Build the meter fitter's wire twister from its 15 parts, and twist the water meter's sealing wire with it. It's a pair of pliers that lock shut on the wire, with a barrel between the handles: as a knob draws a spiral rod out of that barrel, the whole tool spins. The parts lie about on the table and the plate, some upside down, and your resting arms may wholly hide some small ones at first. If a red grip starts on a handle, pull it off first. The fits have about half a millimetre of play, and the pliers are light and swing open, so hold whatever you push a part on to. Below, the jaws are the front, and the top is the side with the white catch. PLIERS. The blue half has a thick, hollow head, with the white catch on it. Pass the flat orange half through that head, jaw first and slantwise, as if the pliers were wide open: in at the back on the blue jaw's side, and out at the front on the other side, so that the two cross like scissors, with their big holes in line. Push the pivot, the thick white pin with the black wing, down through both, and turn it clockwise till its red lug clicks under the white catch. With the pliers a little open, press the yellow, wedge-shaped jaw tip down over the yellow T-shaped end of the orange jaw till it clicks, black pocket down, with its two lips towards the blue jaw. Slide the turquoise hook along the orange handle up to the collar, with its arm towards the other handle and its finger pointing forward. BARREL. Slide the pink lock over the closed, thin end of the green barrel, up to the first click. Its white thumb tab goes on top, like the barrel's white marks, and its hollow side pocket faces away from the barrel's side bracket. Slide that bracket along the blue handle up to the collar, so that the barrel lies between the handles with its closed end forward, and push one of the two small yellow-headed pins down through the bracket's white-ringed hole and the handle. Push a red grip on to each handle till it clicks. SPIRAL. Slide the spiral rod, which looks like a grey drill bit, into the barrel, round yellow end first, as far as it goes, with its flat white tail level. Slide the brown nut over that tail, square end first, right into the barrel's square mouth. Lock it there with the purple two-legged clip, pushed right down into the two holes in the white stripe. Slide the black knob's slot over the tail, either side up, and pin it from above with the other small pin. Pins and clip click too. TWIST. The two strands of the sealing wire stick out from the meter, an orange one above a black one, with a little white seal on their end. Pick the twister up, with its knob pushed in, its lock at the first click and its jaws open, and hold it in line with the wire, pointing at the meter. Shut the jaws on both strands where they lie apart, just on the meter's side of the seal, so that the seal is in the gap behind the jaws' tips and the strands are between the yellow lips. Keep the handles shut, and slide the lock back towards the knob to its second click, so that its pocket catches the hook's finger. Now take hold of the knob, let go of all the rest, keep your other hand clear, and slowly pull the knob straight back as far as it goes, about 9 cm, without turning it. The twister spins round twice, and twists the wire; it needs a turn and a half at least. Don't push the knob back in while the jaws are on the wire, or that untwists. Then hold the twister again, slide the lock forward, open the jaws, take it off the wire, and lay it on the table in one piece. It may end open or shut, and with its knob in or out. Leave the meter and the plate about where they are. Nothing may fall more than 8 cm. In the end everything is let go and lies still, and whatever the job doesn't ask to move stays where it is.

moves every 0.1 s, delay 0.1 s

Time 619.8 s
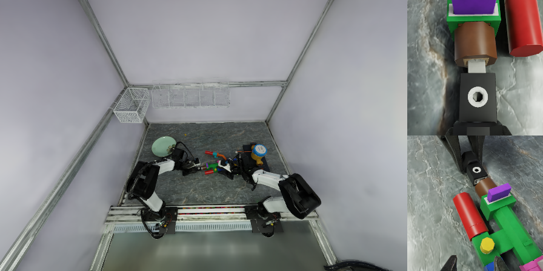C552 R525708337418552523525498597029 L483721342563577510520497402031

L506500507
L504500508502499502490
L503500508502499502490
L501500508502499502490
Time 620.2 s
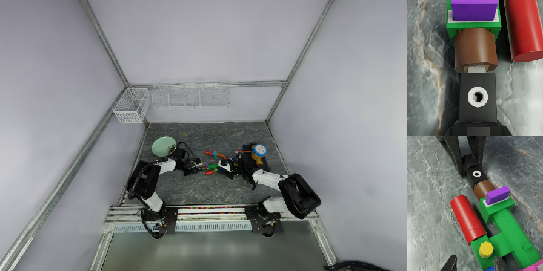C552 R525708337418552523525498597029 L485721342564577509519495402031

L500500508502499502490
L500500508503499502490
L500500508503499502490
L499500507503499502490
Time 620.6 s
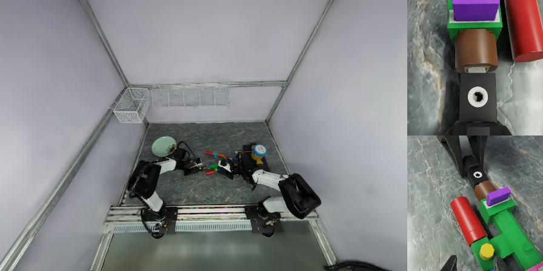C552 R525708337418552523525498597029 L485721342563577509519495402031

L499500507503499502490
L498500506502499502490
L498500505
L498500504
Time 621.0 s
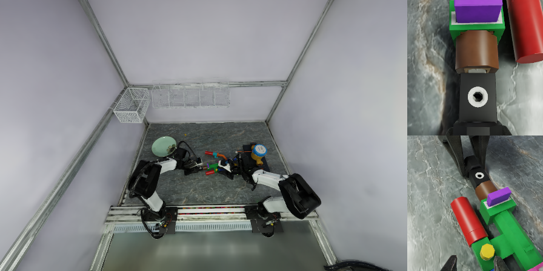C552 R525708337418552523525498597029 L486721343563577509519496402031

L498500503
L498500503
L498500502
L498500501
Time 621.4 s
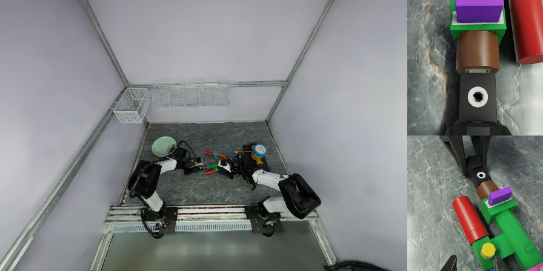C552 R525708337418552523525498597029 L485721344562578510520497402031

hold
hold
L499500497501498499490
L499500494501496499490
L499500493501496499490
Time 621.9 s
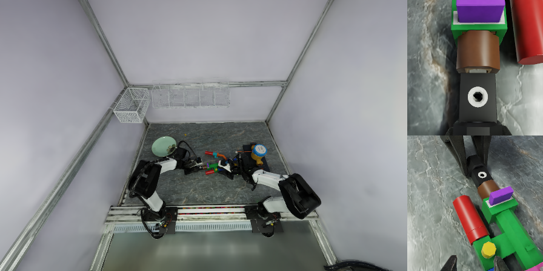C552 R525708337418552523525498597029 L485721344562577512521498402031

L499500492500496500490
L501497493
L503495495499499501490
L503496497499502500490
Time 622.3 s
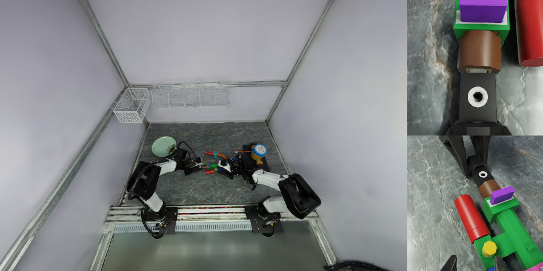C552 R525708337418552523525498597029 L485721344561578515524500403031

L502496498499504498490
L502499496499503496490
L502501494498501495490
L503502492498501494490
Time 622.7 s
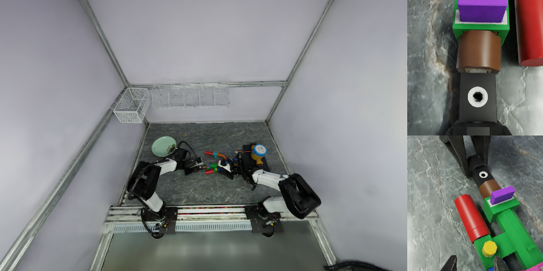C552 R525708337418552523525498597029 L486721344560578515523500403031

L504500493498501496490
L505498493498502498490
L504499494498502498490
L503500495
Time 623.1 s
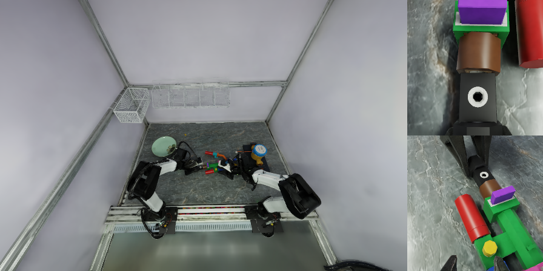C552 R525708337418552523525498597029 L486721345561578515523501403031

L502500495
L502500495
L502500495
L502500495
L502500495
L502500495
L502500495
L502500495
L502500496
L502500496
L501500496
L501500497
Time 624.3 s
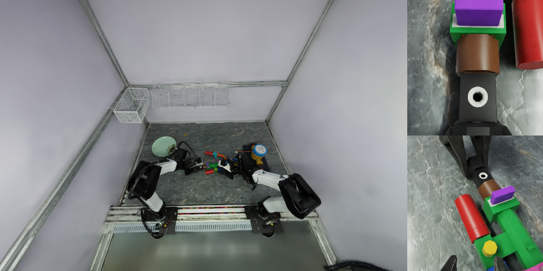C552 R525708337418552523525498597029 L486721344562577514523499403031

L500500498
L500500498
hold
hold
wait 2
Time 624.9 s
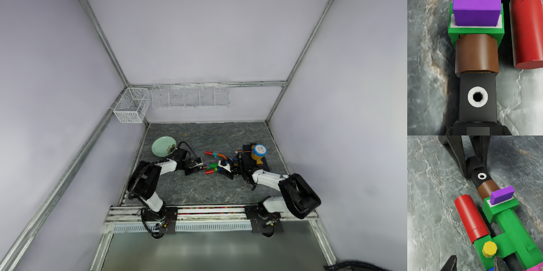C552 R525708337418552523525498597029 L486721344562577513522499403031

hold
L500500500500500501514
L500500499500500501508
L500499500500499501507
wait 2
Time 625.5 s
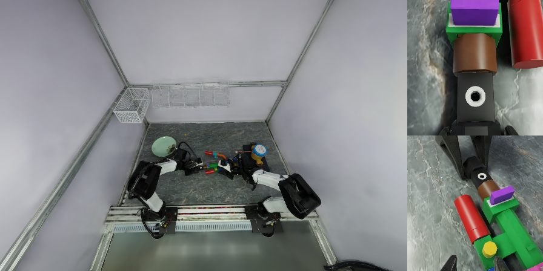C552 R525708337418552523525498597029 L486721343562577513522498403039

hold
hold
L499498501
L499497501500500501500
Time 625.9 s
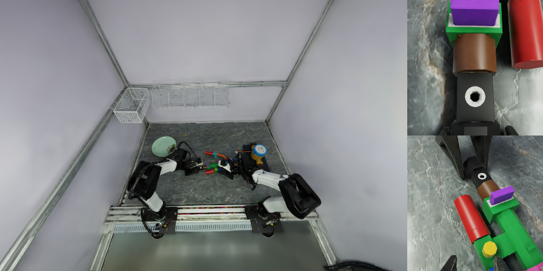C552 R525708337418552523525498597029 L486721343562577512523497403039

L494488500
L490478499
L482467504501497501500
L476462510502495502500
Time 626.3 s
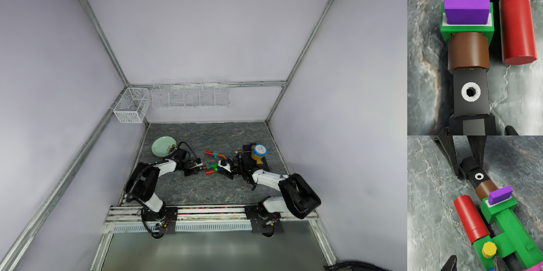C552 R525708337418552523525498597029 L484717341561578511523496403039

L477465524502489505500
L481471533502484508500
L488482527501486507500
L488484531501482507500
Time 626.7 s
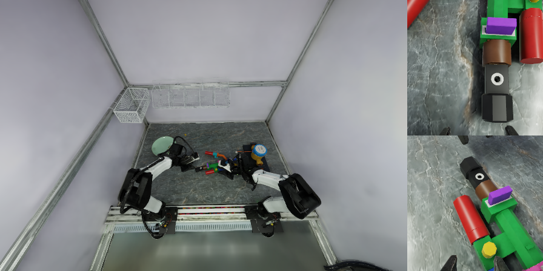C552 R525708337418552523525498597029 L480707348556580520534500406039

L487484536501478508500
L486479545503474508500
L486478549504472507500
L486484546502471506500
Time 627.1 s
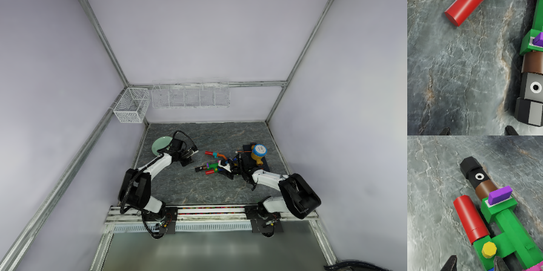C552 R525708337418552523525498597029 L476701358545583533553505415039

L486487545502471506500
L486487545503470505500
L486486545505470504500
L486487545506470503500
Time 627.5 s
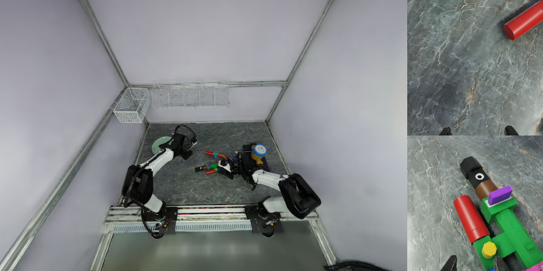C552 R525708337418552523525498597029 L474698369531584544573508432039

L486487546507470502500
L487488548508470502500
L488488549509470501500
L489488549511470500500
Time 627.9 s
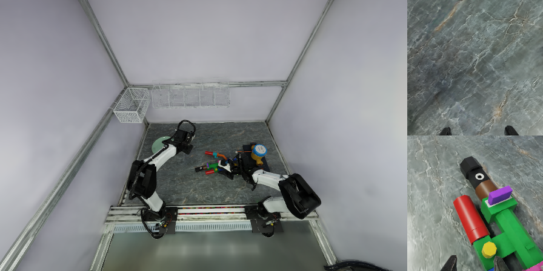C552 R525708337418552523525498597029 L471697380516584552588512454039

L488489548512470500500
L488491547513469499500
L488492547514469499500
L489494546515470498500
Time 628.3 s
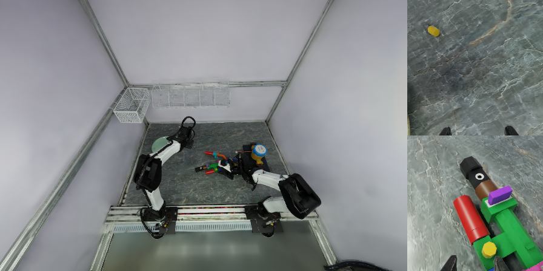C552 R525708337418552523525498597029 L469698390501581559597514479039

L488495546516470498500
L489497544517470498500
L489497544517470498500
L489499541518470498500
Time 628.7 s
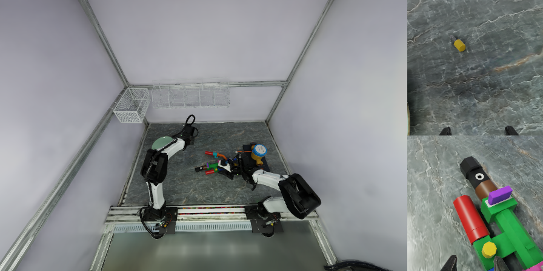C552 R525708337418552523525498597029 L467701400486576564599514506039

L489500539519470498500
L488503536520471498500
L489503532520473498500
L490499526517478499500
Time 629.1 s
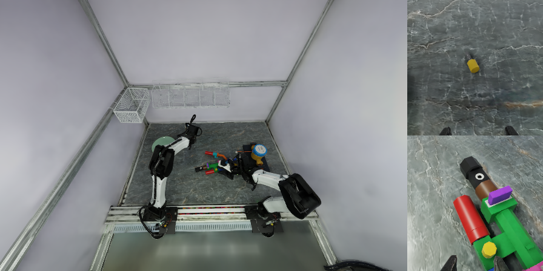C552 R525708337418552523525498597029 L466706408471568567595510531039

L491496523516481499500
L492494521516483499500
L493496519515484500500
L494499517513486500500
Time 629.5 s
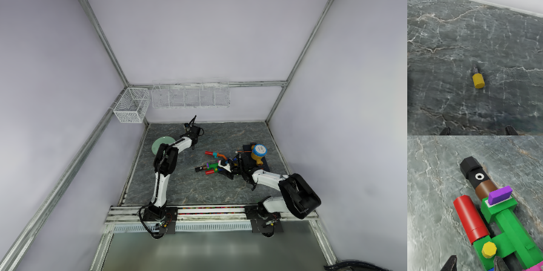C552 R525708337418552523525498597029 L464708412463562569589504545039

L494498515511488501500
L494498513510489501500
L495498513510490501500
L496500513509490501500
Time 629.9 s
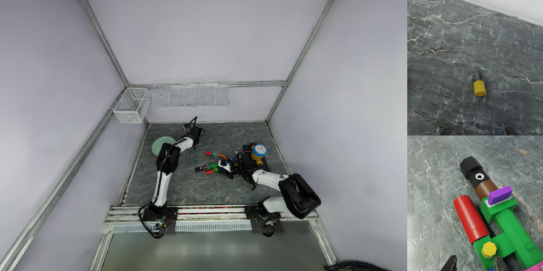C552 R525708337418552523525498597029 L464709414458559569586501552039

L496499511508492502500
L496497509507494502500
L495495507506495503500
L495495507505495503500
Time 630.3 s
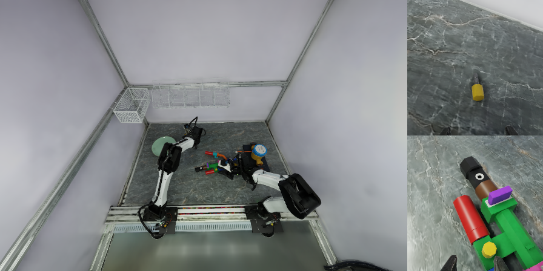C552 R525708337418552523525498597029 L464710415456557569584499554039

L495496506504496503500
L496497506504496503500
L497497505503497502500
L498498504502498501500
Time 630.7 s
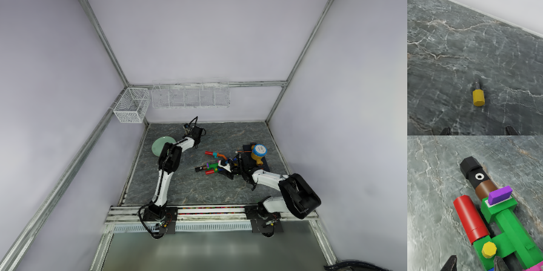C552 R525708337418552523525498597029 L463710416453554570583499556039

L499498502
L499498501
hold
hold
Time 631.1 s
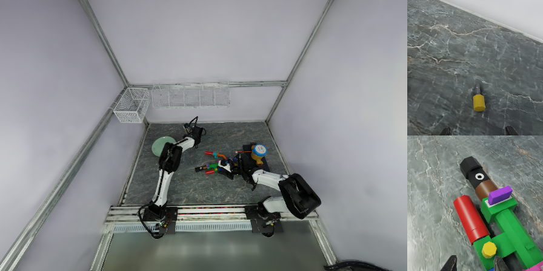C552 R525708337418552523525498597029 L463709417452553570582499557039

hold
L499506503500499500500
L497511506501497500500
L496518509501496501500
L494522509500496501500
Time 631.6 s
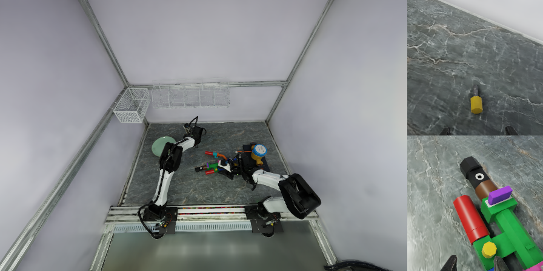C552 R525708337418552523525498597029 L463712419451552570581498558039

L493521509500496501500
L493513507500497501500
L493507507
L492504507
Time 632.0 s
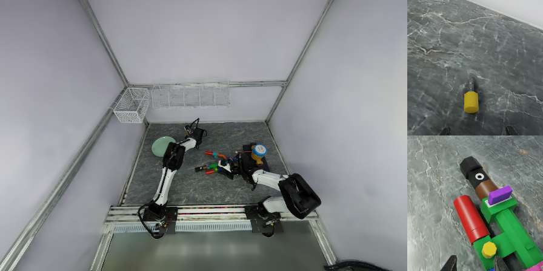C552 R525708337418552523525498597029 L464718420449553568580499560039

L491505508
L489507507
L489508506
L489507506
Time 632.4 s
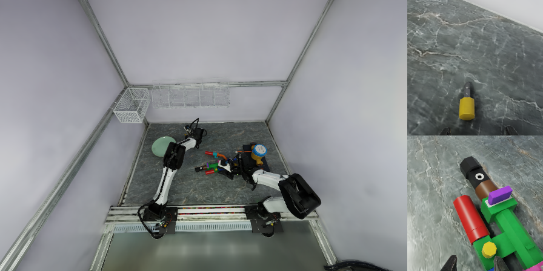C552 R525708337418552523525498597029 L463719422449552569579498561039

L490506506
L491504505
L493503504
L494503503
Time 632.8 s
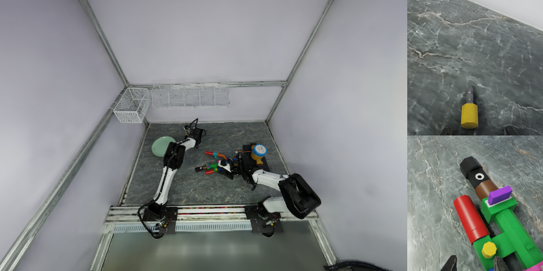C552 R525708337418552523525498597029 L462720423448551568579498561039

L495503502
L495503501
L495503501
L495503501
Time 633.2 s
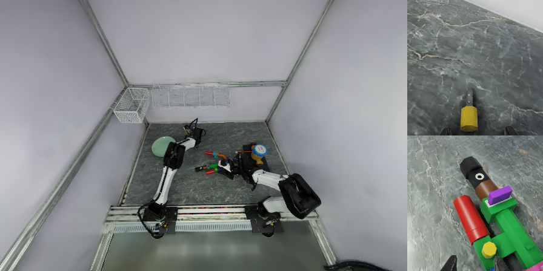C552 R525708337418552523525498597029 L461720424448551568579498561039

L497503501
L499502500
L502502500
L502501500
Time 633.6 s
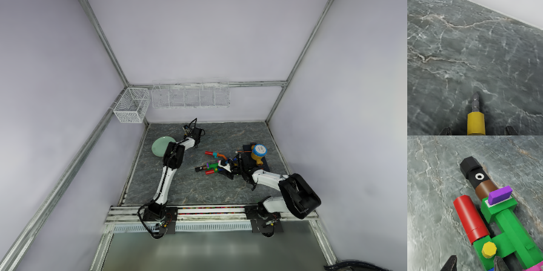C552 R525708337418552523525498597029 L460721424448551568579499561039

L502501500
hold
hold
hold
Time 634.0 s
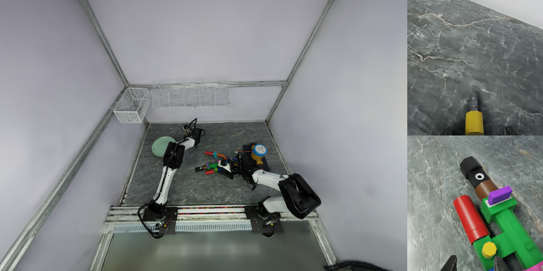C552 R525708337418552523525498597029 L460721424448552568579499561039

L500500500500499500500
L499500500
L498500500
L497501500500498500500
L497501500
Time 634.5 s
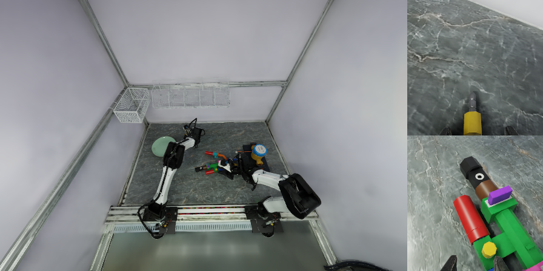C552 R525708337418552523525498597029 L460721424448552568579499561039

L497501499
L497500498
L496500498
L496500498
L497500499
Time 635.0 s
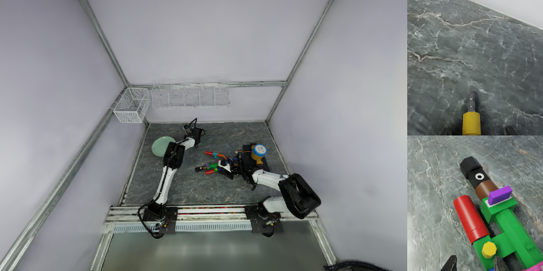C552 R525708337418552523525498597029 L460721425448552568579499561039

L497499499
L497499500
L497499500
L498499500
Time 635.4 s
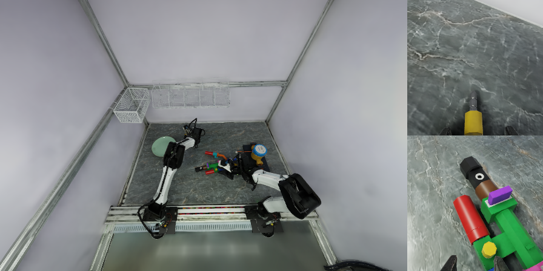C552 R525708337418552523525498597029 L460721424448552567579499562039

L498499500
hold
hold
hold
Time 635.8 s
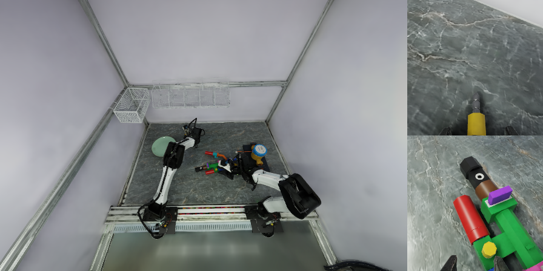C552 R525708337418552523525498597029 L459721424447552567578499562039

L500499500500500500461
L500499500500500500461
L501499500500500500485
L501499500500500500489
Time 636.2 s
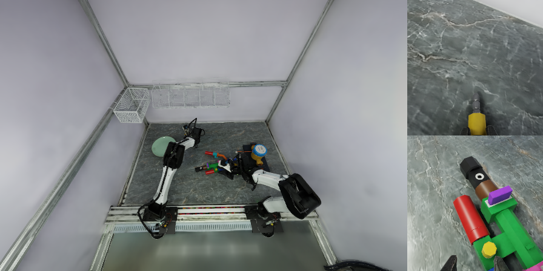C552 R525708337418552523525498597029 L459721424447552567578499562012

L501499500500500500489
L501500500500500500489
L501492498499500500490
L501484497497501499490
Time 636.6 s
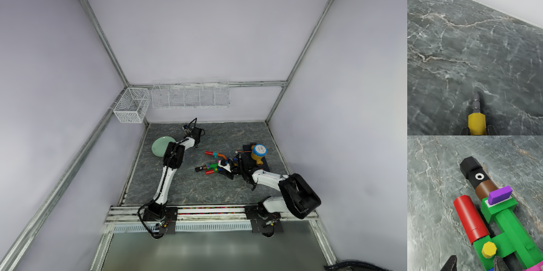C552 R525708337418552523525498597029 L459721424447552567578500562012

L507476492495503495490
L514468489494505491490
L524467481491508484490
L534468475489510479490
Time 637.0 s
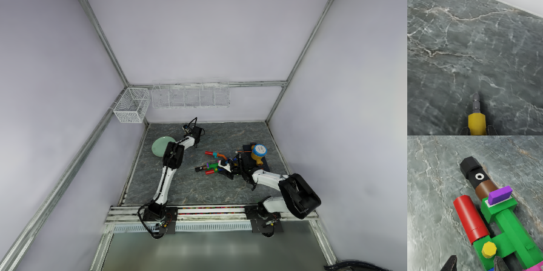C552 R525708337418552523525498597029 L460719421449559563579503561012

L537472468488510476490
L541478462486510476490
L534487468488508482490
L532494461486507483490
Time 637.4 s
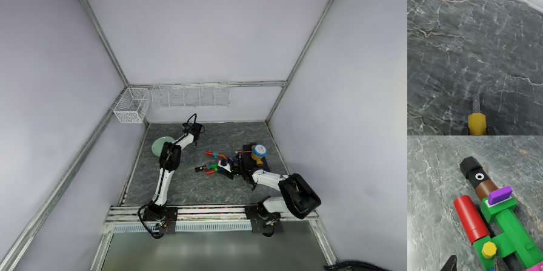C552 R525708337418552523525498597029 L467712415466573559582492557012

L530497456484507482490
L525495461486506484490
L527488458486505483490
L529486455485504482490
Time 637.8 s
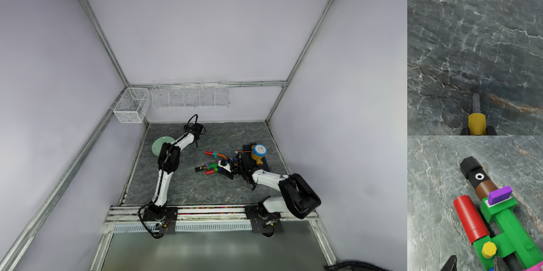C552 R525708337418552523525498597029 L472713406477584549582490556012

L526488457486504485490
L526489452485504485490
L525490448483503484490
L522491451484502485490
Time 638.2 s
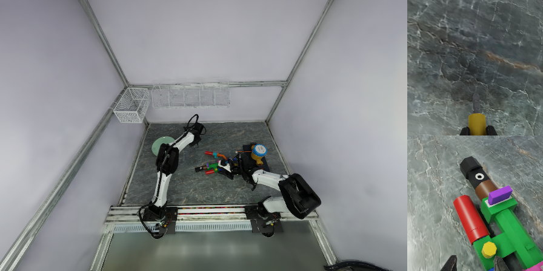C552 R525708337418552523525498597029 L478711396488592539582487556012

L522489449483501485490
L523488445482501485490
L521489448483501486490
L521488445482501486490
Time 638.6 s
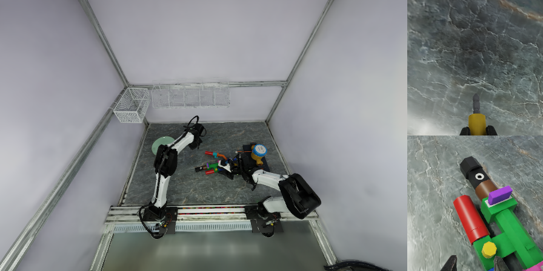C552 R525708337418552523525498597029 L482710386499597526579485559012

L520488443480500486490
L517488447482500487490
L517487443480499488490
L517486440479498487490
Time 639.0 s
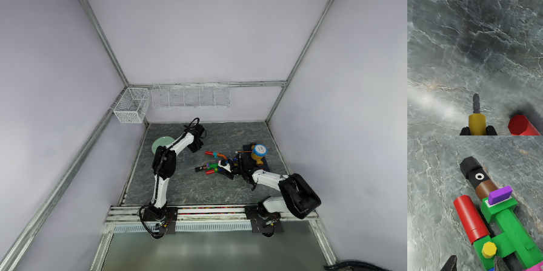C552 R525708337418552523525498597029 L486708375508599512577487563012

L516486445481498489490
L515485442479497489490
L515484440478497489490
L512485444479497490490
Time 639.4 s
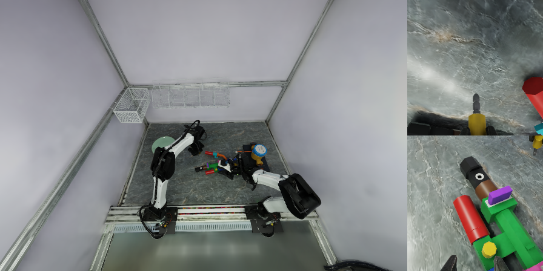C552 R525708337418552523525498597029 L489706365515599498573490567012

L512484446480497491490
L511484450482497491490
L510485452483497492490
L508486456485498493490
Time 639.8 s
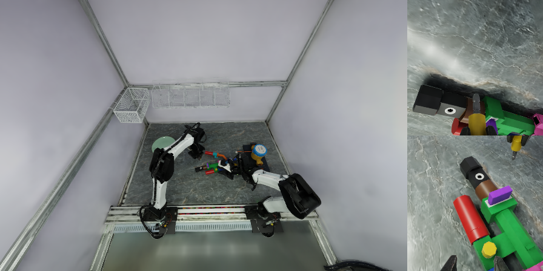C552 R525708337418552523525498597029 L491704355521597486571495571012

L507491463487499494490
L506496468489499495490
L505499472490500495490
L505499474492500495490
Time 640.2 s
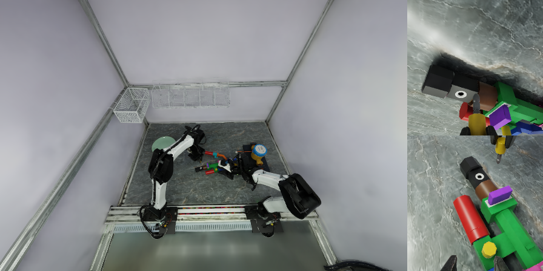C552 R525708337418552523525498597029 L492705351523595480569498572012

L506499478493500495490
L505499480494500496490
L505498481495501496490
L505497481495501496490
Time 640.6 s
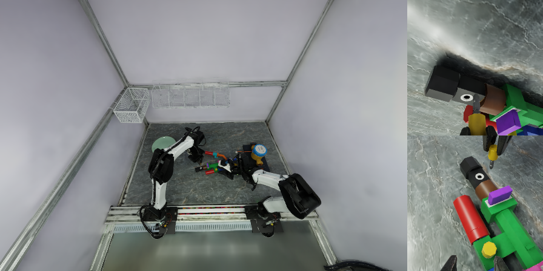C552 R525708337418552523525498597029 L492707350524595479569499572012

L505495481495501496490
L505493482495501496490
L505493481495501496490
L504493481495501496490
